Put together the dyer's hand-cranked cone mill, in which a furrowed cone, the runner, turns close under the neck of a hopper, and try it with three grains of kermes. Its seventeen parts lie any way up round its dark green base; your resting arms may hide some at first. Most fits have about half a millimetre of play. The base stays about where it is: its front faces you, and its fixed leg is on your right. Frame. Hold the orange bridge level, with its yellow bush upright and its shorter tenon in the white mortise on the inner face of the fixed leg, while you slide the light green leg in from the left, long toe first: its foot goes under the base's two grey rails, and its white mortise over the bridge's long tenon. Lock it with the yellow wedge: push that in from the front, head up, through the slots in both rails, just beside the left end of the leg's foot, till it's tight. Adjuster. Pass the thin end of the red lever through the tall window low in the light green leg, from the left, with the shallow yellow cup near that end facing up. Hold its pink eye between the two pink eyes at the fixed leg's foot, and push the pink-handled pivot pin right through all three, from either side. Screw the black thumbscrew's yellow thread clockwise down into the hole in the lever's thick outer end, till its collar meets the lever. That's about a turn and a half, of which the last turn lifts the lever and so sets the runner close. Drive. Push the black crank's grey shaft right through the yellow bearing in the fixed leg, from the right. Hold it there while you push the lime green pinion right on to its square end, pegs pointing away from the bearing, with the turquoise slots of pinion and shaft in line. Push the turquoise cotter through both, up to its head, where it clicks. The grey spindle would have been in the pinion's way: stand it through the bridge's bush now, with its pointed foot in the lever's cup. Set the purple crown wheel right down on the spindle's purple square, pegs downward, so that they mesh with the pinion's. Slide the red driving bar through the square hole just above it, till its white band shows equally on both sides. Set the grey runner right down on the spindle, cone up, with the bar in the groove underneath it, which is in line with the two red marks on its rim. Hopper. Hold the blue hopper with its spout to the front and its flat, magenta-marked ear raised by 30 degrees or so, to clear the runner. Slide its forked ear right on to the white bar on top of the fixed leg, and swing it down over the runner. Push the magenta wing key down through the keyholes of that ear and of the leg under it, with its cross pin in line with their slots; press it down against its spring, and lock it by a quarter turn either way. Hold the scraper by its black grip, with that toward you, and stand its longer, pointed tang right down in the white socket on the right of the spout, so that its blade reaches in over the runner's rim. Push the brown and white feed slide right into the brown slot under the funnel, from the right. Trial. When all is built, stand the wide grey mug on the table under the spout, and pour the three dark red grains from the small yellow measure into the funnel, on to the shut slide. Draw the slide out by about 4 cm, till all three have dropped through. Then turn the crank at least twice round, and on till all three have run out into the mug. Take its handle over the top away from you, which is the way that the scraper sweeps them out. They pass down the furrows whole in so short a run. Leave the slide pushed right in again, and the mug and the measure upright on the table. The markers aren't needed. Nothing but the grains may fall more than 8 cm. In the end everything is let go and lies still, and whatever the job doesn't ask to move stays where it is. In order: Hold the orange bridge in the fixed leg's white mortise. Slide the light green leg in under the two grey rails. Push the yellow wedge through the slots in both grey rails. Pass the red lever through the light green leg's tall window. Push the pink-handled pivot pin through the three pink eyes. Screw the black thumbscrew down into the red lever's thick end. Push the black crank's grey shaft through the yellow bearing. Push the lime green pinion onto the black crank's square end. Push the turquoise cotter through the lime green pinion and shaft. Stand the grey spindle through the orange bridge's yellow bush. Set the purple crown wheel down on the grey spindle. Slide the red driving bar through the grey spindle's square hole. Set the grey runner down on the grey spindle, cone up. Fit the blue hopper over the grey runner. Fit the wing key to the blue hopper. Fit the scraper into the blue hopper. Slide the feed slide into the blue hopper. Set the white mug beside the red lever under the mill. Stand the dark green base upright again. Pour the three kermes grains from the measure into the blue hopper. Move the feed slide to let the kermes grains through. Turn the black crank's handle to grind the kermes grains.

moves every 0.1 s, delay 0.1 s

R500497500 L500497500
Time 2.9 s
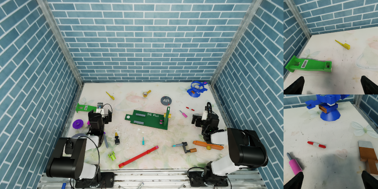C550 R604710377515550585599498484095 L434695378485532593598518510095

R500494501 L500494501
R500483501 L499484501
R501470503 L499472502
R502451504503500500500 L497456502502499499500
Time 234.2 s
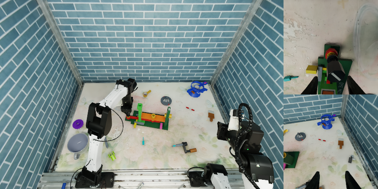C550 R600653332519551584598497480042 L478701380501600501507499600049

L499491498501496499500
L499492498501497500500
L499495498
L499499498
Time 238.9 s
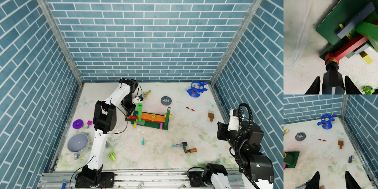C550 R600653332519551584598497480042 L477707380496599485558490419039

L499500499500500501482
L499500499500500500486
L499500500500500500491
L499500499500500500491
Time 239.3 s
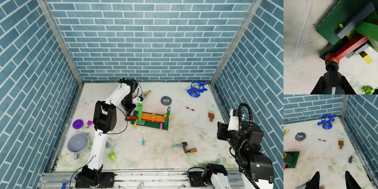C550 R600653332519551584598497480042 L477707380496599485558490419030

L500500499500495501491
L500500499500490502490
L499500499501477504490
L499500500502465505490
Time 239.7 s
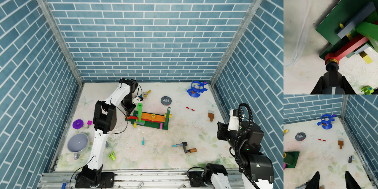C550 R600653332519551584598497480042 L477707380496599484560490421030

L499500502503455506490
L499500501503451507490
L499500501504449507490
L499500501504449507490
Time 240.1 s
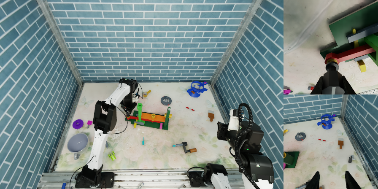C550 R600653332519551584598497480042 L477707380496599484586495449030

L498500500504448507490
L498499500504448507490
L498499500505447506490
L498499500505447506490
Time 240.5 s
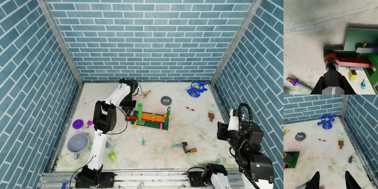C550 R600653332519551584598497480042 L478707380497599485600502494030

L499499499505447506490
L499499499505447505490
L499499499505447505490
L498499499505447505490
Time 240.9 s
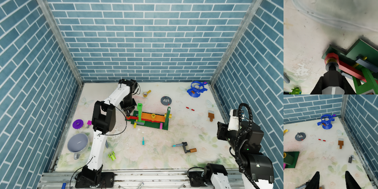C550 R600653332519551584598497480042 L478707380499599488591506541030

L498499499505447504490
L498499499506447504490
L498500499506448503490
L498500499505448503490
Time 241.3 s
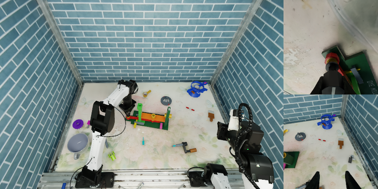C550 R600653332519551584598497480042 L478707380500600492561507579030

L498500499504457502490
L498500499504466502490
L498500499503478501490
L498500500502486501490
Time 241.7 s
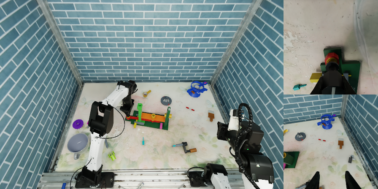C550 R600653332519551584598497480042 L478707380500600495526504596030

L498500500501492501490
L498500500501495501490
L498500500501497501490
L498500500501497501490
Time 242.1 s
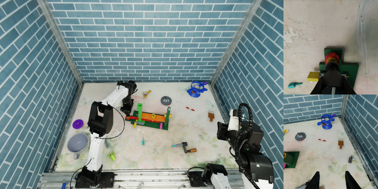C550 R600653332519551584598497480042 L478707380500600496519504598030

hold
hold
L497501500504498498490
L495502499506498496490
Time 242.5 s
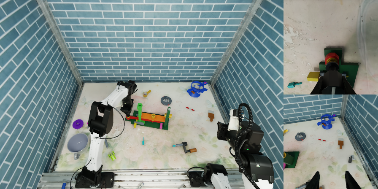C550 R600653332519551584598497480042 L478707380500600496519504598030

L496502499505498496490
L499502500503498497490
L499502501
L499501501
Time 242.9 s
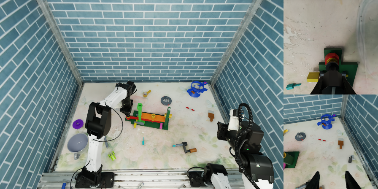C550 R600653332519551584598497480042 L478707380503600500518499598030

L499502501
L499502501
L499501501
hold
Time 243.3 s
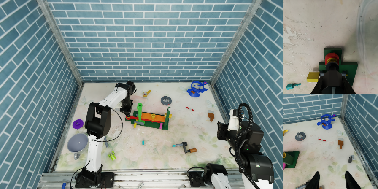C550 R600653332519551584598497480042 L478707380503600501518499598030

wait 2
L499502501501505500505
L499502501501512500500
L499502501501526501500
L500503501501538501500
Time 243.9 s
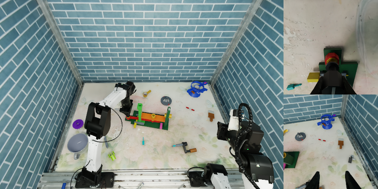C550 R600653332519551584598497480042 L478707380504600501522498597030

L500503500501548501500
L500503500501554501500
L501504500501557501500
L501504500501558501500
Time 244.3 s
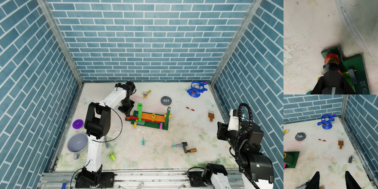C550 R600653332519551584598497480042 L478707379504600501554497584030

L501504500501559501500
L501505500501559501500
L501505500501559501500
L501505500502560501500
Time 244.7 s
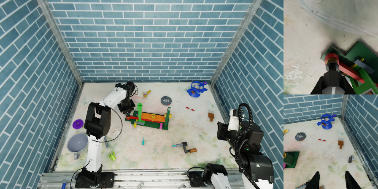C550 R600653332519551584598497480042 L477707379505600500592496539030

L501505500502560501500
L501505499502560501500
L501505499501560501500
L501505499501560501500
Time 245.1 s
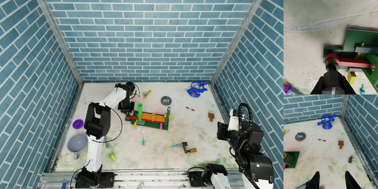C550 R600653332519551584598497480042 L477707378505600499599495486030

L501505500502559501500
L501505500502558501500
L501505500502549501500
L501505501502540501500
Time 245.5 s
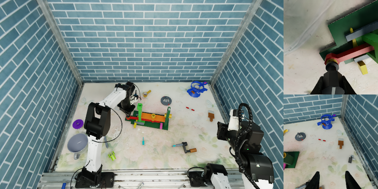C550 R600653332519551584598497480042 L476707377504600498578496438030

L501505501501526501500
L501505501501517501500
L501505502501510501500
L501505501501507501500
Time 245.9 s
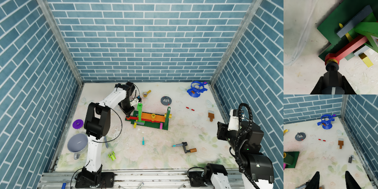C550 R600653332519551584598497480042 L476707377503600498562496422030

L501505502500505501500
L501505502500504501500
L501505502500503501500
L501505502
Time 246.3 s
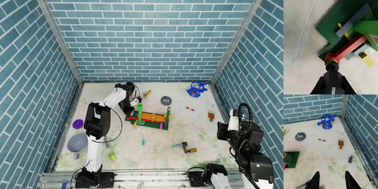C550 R600653332519551584598497480042 L476707377503600498559496420030

L500503501500501501500
L499501500
L499501500500500500514
L499501500500500500514
L499500500500500500511
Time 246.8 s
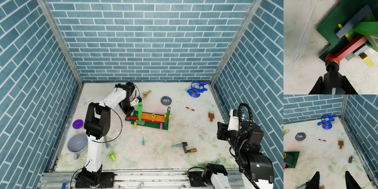C550 R600653332519551584598497480042 L476708378504600498559496420038

hold
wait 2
L499499501500491500500
L499499501500482500500
L499499501499461500500
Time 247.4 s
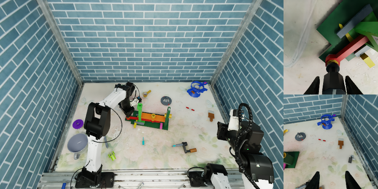C550 R600653332519551584598497480042 L476708378504600498560496420044

L499499502499443500500
L499498502498428500500
L499498502498420500500
L499498502498416500500
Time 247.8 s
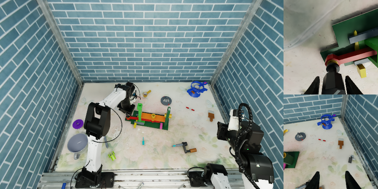C550 R600653332519551584598497480042 L477708378504600498592495460044

L498499502498414500500
L498498502498413500500
L499499502498412500500
L499499502497413500500
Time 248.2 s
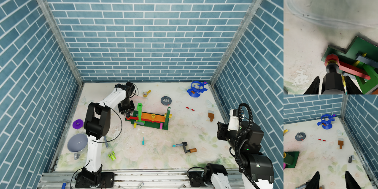C550 R600653332519551584598497480042 L477708378505600500593495538044

L499498501497414499500
L499498501498428500500
L499499501498442500500
L500499501499462500500
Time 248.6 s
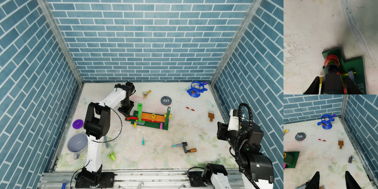C550 R600653332519551584598497480042 L477708379505600501542497591044

L500498501500477500500
L500498501500488500500
L499499500500493500500
L499499500499496501495
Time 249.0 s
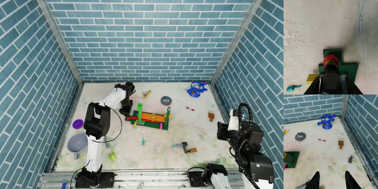C550 R600653332519551584598497480042 L477708380505600502520497598044

L499498499499497501495
L499498499499498501490
L499498499499499501490
L499499499499500501490
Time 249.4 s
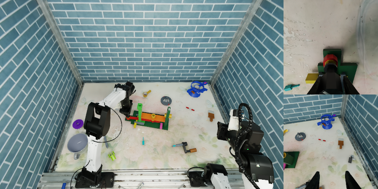C550 R600653332519551584598497480042 L477708380505600502517497598034

L499500499500500501490
L499501500500500501490
L499500500500501500495
L499501500500501500495
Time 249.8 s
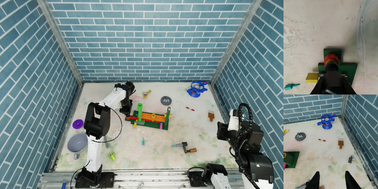C550 R600653332519551584598497480042 L477707380505600502517498599030

L499501500500507501495
L499502500500514501505
L500503500501530501500
L500504501501544501500
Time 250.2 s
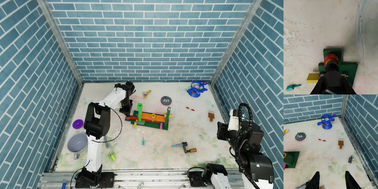C550 R600653332519551584598497480042 L477707380505600501523498597030

L500504501502554501500
L500505501502560501500
L500505502502564501500
L501505502502565501500
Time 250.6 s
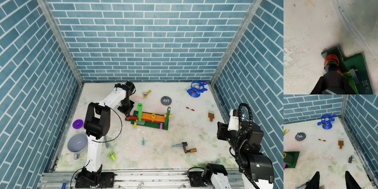C550 R600653332519551584598497480042 L477707379505600501558496581030

L501505502503566501500
L501505502503567501500
L500505502503567501500
L501505503503567501500
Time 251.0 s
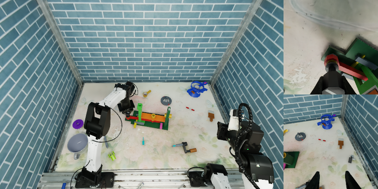C550 R600653332519551584598497480042 L477707379506600499594495534030

L501505503503567501500
L501505503503567501500
L501505504503566501500
L501505504504566501500
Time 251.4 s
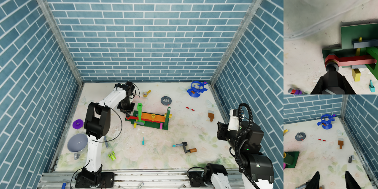C550 R600653332519551584598497480042 L477707378505600498594495467030

L501505504503555501500
L501505505503544500500
L501505505503529500500
L501505505502518500500
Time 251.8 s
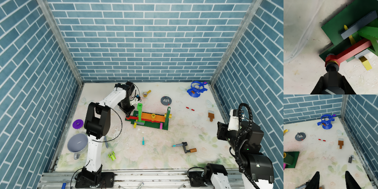C550 R600653332519551584598497480042 L476707378504600497570495429030

L501505505502511500500
L501505505502507500500
L501505505502504500500
L501505505502503500500
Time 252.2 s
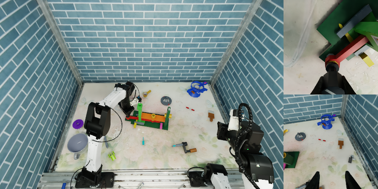C550 R600653332519551584598497480042 L476707378504600497560495420030

L501505505502502500500
L501505504
L500505504
L500505504
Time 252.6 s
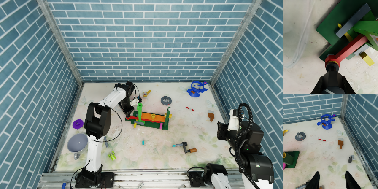C550 R600653332519551584598497480042 L476707378504600497558495418030

L500503502
L500501500500500500500
L500501500500500500515
L500501500500500500515
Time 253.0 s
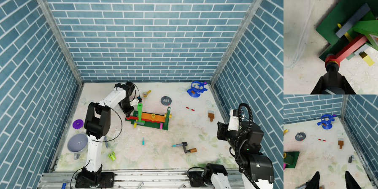C550 R600653332519551584598497480042 L476708378504600497557496418032

L500500499500499500510
L501495497
L501494496
L501494496
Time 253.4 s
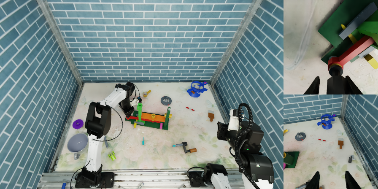C550 R600653332519551584598497480042 L476709379502600498557497418043

L502494496500490499500
L504494497500482500500
L504493498500461500500
L503492499500443501500
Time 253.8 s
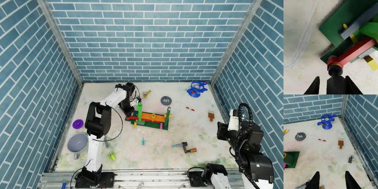C550 R600653332519551584598497480042 L476710379502600498565497424043

L501492500500428501500
L501492500500421501500
L501492501500416501500
L502492501500414500500
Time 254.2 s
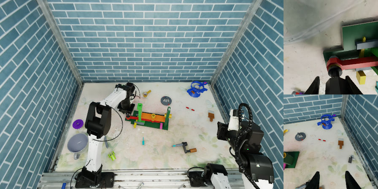C550 R600653332519551584598497480042 L476710379503600498597497478043

L502492501500413500500
L502492501500413500500
L502492501500413500500
L502492501500414500500
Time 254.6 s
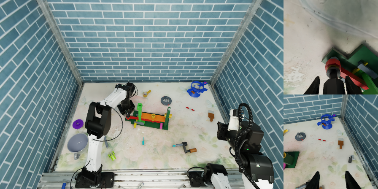C550 R600653332519551584598497480042 L477710379503600499583498556043

L502492501500428500500
L502492501500442500500
L502492501501462500500
L502492501501477500500
